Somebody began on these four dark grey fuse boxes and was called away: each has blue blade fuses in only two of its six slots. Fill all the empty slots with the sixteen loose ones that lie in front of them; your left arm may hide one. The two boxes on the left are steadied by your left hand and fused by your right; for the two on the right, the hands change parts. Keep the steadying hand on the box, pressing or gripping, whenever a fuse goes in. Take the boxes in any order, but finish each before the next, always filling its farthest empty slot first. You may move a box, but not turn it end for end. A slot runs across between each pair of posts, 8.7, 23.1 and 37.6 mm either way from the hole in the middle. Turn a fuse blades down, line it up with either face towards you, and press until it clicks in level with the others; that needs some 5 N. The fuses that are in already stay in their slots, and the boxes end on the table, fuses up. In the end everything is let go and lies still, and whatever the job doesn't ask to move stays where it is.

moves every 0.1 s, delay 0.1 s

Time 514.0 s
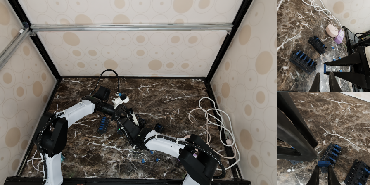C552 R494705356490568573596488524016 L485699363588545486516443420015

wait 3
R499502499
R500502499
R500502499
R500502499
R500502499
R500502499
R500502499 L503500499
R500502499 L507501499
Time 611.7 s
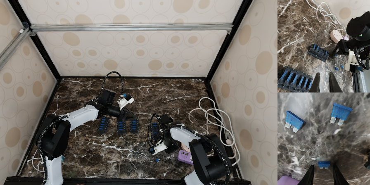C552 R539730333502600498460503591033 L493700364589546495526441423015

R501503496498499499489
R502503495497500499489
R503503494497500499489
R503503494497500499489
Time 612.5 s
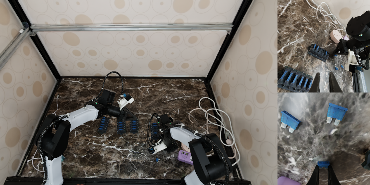C552 R539730334502600499460502591016 L493700364589546495526441423015

R503501493497500499504
R502499493497499499500
R502495493497500499500
R503490493497500499500
R502486494497501498500
R501481496499501498500
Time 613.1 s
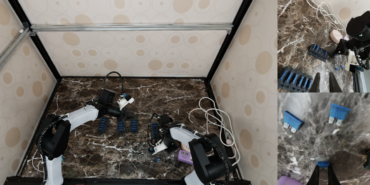C552 R539730333502600497460504591016 L493700364589546495526441423015

R494476504506510498500
R488472511513518498500
R479467519522532500500
R474464525529544502500
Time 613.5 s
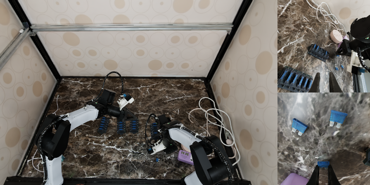C552 R537726332505600499468503595016 L493700364589546495526441423015

R470462531535554509500
R467461537539561516500
R466459540540564526500
R467459539540565533500
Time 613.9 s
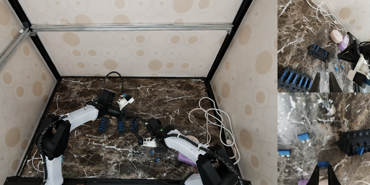C552 R528719335506597524511476596016 L493700364589546495526441423015

R466459539538564543500
R465456539538563550500
R467456538534556552500 L504500496500502500500
R468455537531549552500 L508500492
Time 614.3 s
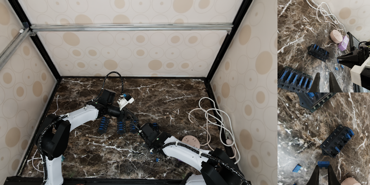C552 R519714340500586550567463564016 L493700364589546495526441423015

R475459531525536543500 L520499480500507500500
R481463526521525533500 L530499469500510500500
R487468520516516523500 L531498469500510500500
R491472516513510516500 L524499475500508500500
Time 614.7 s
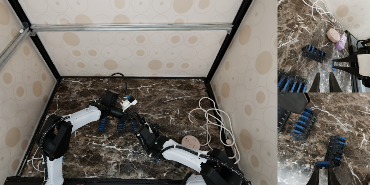C552 R513711344494576565593480532016 L498700359588546490521441422015

R493474513511506511500 L511500489500504500500
R493476511510504509500 L503500496
R494476511510503508500
R494476511510503508500
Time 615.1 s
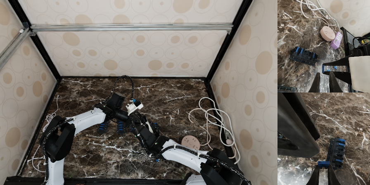C552 R513710345493574567595484527016 L504700354588546485517441421015

R494478509509502507500
R495484507506501505500
R497491504503501502500
R498497502
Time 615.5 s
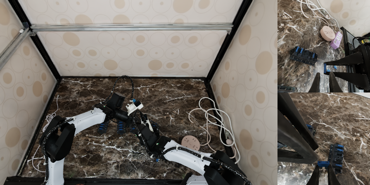C552 R511705347490568573596488524016 L503700354588546485517441421015

R499498501
R498498501
R498499501
R498499501
R498499501
hold
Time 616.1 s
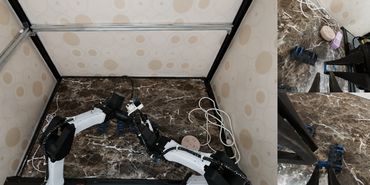C552 R511705348491568573596488523016 L503700354588546484517441421015

hold
R500502499
R501503499
R501502499
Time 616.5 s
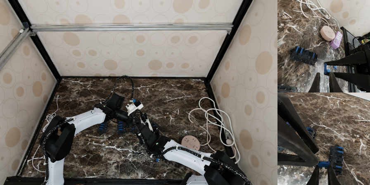C552 R511704348490567573597489523016 L503700354588546484517441421015

R501502499
R501502499
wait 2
L503500500
L506501500
L511503499500500499500
L516505500
L517507500500499498500
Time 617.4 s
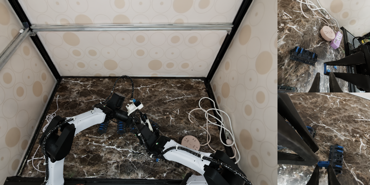C552 R511704348491568573596488524016 L504700354588546485516442421015

L517509498
L512508499
L508508500
L504510500
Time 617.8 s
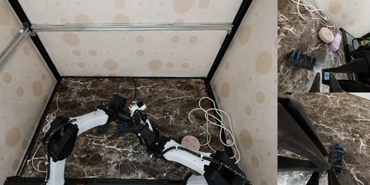C552 R511704348491568573596488524016 L508700353589544484514442420015

L503511500499497502500
L502512499499498502500
L502512498499498502500
L502511498
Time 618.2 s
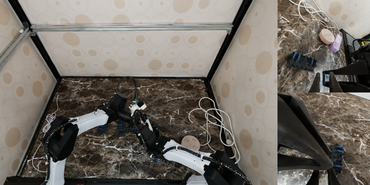C552 R511704348491568573596488524016 L508700354589543485515442420015

L501510498
L501506500
L500503500
hold
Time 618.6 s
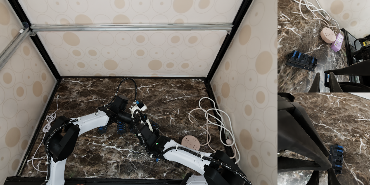C552 R511704348491568573596488524016 L509702353589544486517442420015

hold
hold
hold
L500501499499500500494
L500500499499500500494
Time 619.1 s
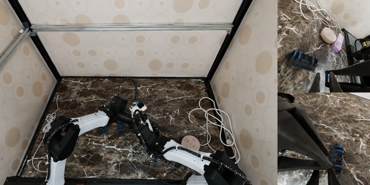C552 R511704348491568573596488524016 L509703353589544486517442420015

L500500499500500500493
L500500500500500500494
L499500501500500500495
L499500502
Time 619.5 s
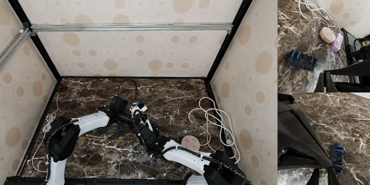C552 R511705348491568573596488524016 L509703353589544486516441421004

L499500502
L499500502
L499500502500500500504
L499500502
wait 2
R499499500501500501540
R499499500501500501540
R500499500501500501540
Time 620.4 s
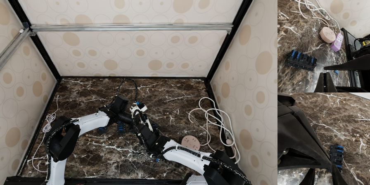C552 R511705348491568573596488524042 L509703353588544485516442421004

R501500499500500500521 L501496500
R501501499500500500513 L501496500
R502501499 L501496500
R502501499 L501496501
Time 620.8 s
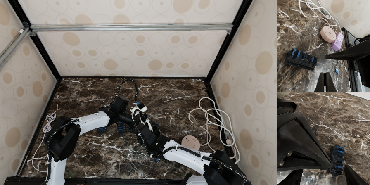C552 R511704348490567573597489524074 L509704353588545485517441421004

R502501499 L501496501
R502501499 L501496501
R502502496 L500496501
R503502493 L499495501
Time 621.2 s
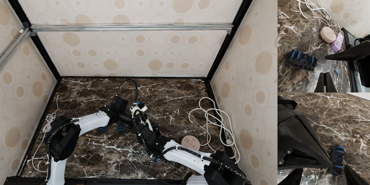C552 R511704348490567573597489524075 L509703353588545485517441421004

R504504489 L500495503502500500500
R506505486500501500500 L501494504
R512513488502504502500 L505498507508502502500
R518519491504507503500 L509503509513502503500
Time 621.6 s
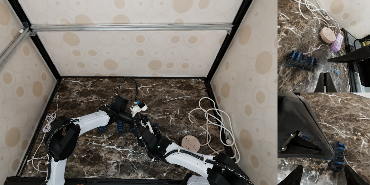C552 R512705344488567573596490525075 L509702354588545486516442420004

R525526496507511505500 L515512512520503506500
R525527500509513508500 L518521514524504508500
R523523505511513510500 L522526513527506510500
R520519508513513511500 L523526513529506510500
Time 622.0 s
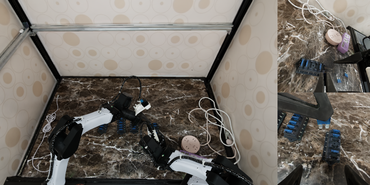C552 R520717340492565575598491518075 L514703358586550491515458411004

R514513513511511510500 L520525514529506510500
R508509515509509508500 L519523515528506510500
R502503519508506507500 L514520513524505509500
R499502519507504505500 L510519510519504508500
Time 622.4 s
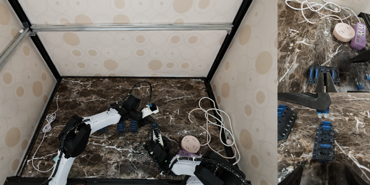C552 R525724341495560580599496509075 L521709362581558499510484402004

R500504517505503503500 L504517504512503506500
R499506515503502501500 L502515501508501504500
R498507513 L501513499505500502500
R497507513 L501513497503500502500
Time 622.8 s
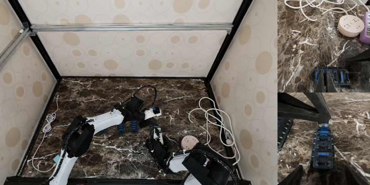C552 R525726345496557582600499505075 L523713363578562503508495400004

R496505511 L501514495
R496502511 L501513495
R495500509 L500513496
R496499507 L500511497
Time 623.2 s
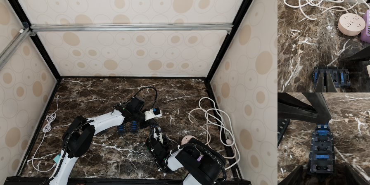C552 R525728347497557582600499505075 L523714363578563504508497400004

R496500506 L500510498
R497500505 L500510498
R497501505 L500510498
R497500504 L500509498
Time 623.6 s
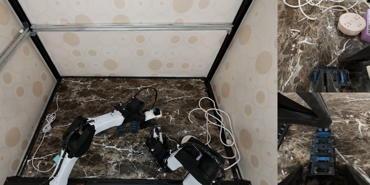C552 R525728347496556583600499505075 L523715363578563504508497400004

R498500503 L501506498
R499499502 L501502500
hold
hold
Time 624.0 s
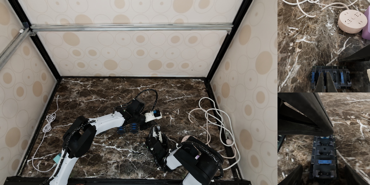C552 R524728348496556583600499505075 L523717362577563504508498400004

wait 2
R500501499500500500494 L500499500
R500501500500500500494 L500500499
R500501500500500500489
R500500500500500500489 L501500498
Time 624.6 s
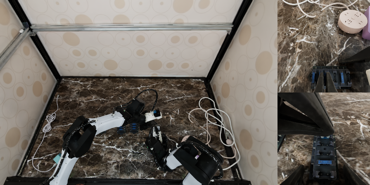C552 R524728348496556583600499506068 L523717362577563505508498400004

R500499500500500501489 L501501497
R500499500500500501489 L501501497
R500499500500500501489 L501502496
R500499500500500500489 L501501497
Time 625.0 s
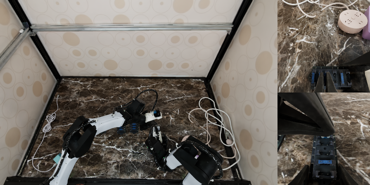C552 R524729348496556583600499506051 L523717362577563505508498400004

R500499500500500500489 L501500497
R500499500500500500489 L500500498
R500499500500500500494
R500499500500500500494
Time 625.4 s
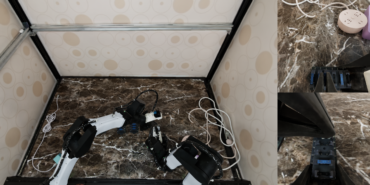C552 R524729348496556583600499506046 L523717362577563505507498400004

R500499500500500500494 L501498499
R500499500500500500504 L501498499
L501497500
L500498500
L500498501
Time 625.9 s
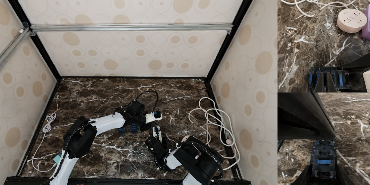C552 R524728348496556583600499506046 L523718361577563504507498400004

L500498501
L500498501
L500498501
L500498501
L499503500500501500500
L498507500499502501500
L497512500498502501500
L497517499497501502500
L494526496495501505500
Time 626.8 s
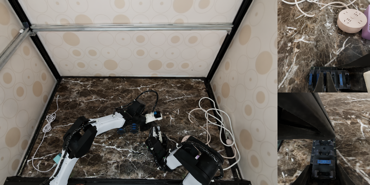C552 R524728348496556582600499506046 L523718361577563504507498400004

L491532492494501507500
L489531493494500508500
L487528494494500508500
L493514497497501504500
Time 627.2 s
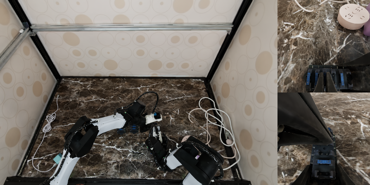C552 R524729348496557582600499506046 L523721361576565503508496400004

L500501500500502499500
hold
L500502499
L500502500
L500502500
L499502500
L500502500
L500502499
L501502498
L501502498
L501502498
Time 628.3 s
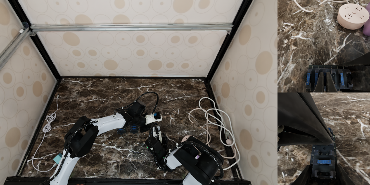C552 R524729348496557582600499506046 L523721361576565503507497400004

L500502498
L500502499
L500502499
L500502500
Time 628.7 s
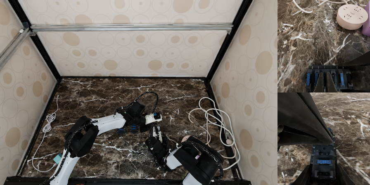C552 R524729348496557582600499506046 L523721361577564502506497400004

L499502500
R500498502501500501500 L477545484489497515500
R499496503502500502500 L454588467480496530500
R507517488493498495500 L434613460476493540500
R515538473483496489500 L414635454473490549500
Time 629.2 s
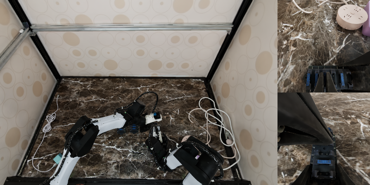C552 R524729348496557582600499506046 L523721361577563501505496400004

R518541469481495488500 L400646435466491557500
R520545466479495487500 L386657417460493564500
R520544466479495487500 L388654417461493563500
R521544466480496486500 L389647426465492561500
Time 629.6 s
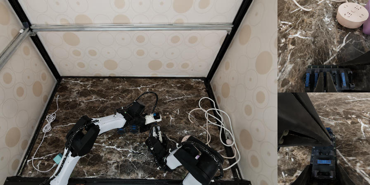C552 R524729348495557582600499506047 L523723361577564500505495400004

R521543467480496486500 L391642435468491560500
R520543467480496487500 L391642429467492560500
R520543467480496487500 L391643424465493561500
R520543467480496487500 L392643424465492561500
R521542467480496487500 L391643428466492561500
R511519485492499494500 L428599454477493541500
R500496502503501501500 L466554481489495521500
R501497502 L485526491495497510500
L503493502503499498500
L502496501
hold
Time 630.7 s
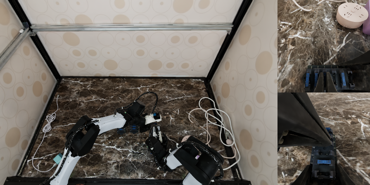C552 R524729348495557582600499506047 L523723361577564500505495400004

hold
hold
hold
hold
hold
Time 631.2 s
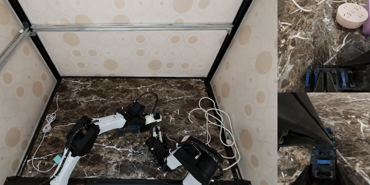C552 R524729348495556583600500506047 L523723361577563501505495400004

hold
hold
L498500500
L497500500
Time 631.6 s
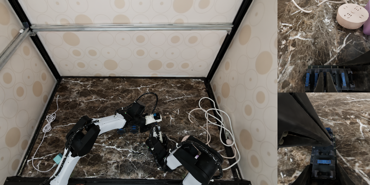C552 R525729348496556583600499506047 L523723361578563502505496400004

L497500500
L498500500
L498500500
L498500500
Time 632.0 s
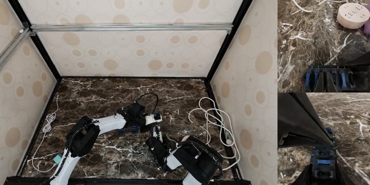C552 R525729348496556583600499506047 L523723361577563503506497400004

L498500500499500501514
L498500500499500501506
L498500500
L499498501
L501496500
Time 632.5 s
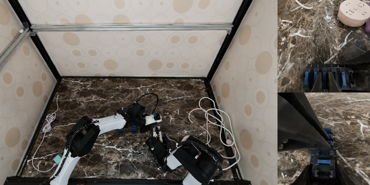C552 R524728348495556583600500506047 L523724361576565503507497400010

L502496499
L502496499
L502495499
L502494499
L503489499501501498500
L503484500502501497500
L498476502503501496500
L494469504504501495500
L482461506504501494500
L471459509505502493500
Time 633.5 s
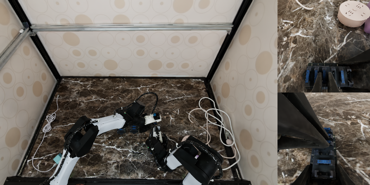C552 R524728348495556583600500506047 L521721360576565503507497400010

L461466514505502494500
L456474516505502495500
L465484511504502496500
L475491504504503497500
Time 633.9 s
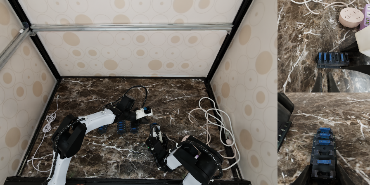C552 R524728348495556583600500506047 L509712365578563506509498400010

L490492500504504497500
L498492499504504496500
L502490499504504496500
L503490499504503496500
